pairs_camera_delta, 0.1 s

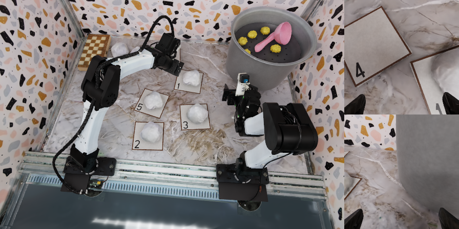R 285 -126 894, 3 -73 68, 100 -3 -8, 92. L -3 -237 985, 26 -10 96, 87 45 -19, 91. Camera 844, 0 -46 -89

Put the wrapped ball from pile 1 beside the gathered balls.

L: position x=+41 y=+12 z=-20 rotation rx=-0.2 ry=+4.3 rz=+6.1 grip=+1
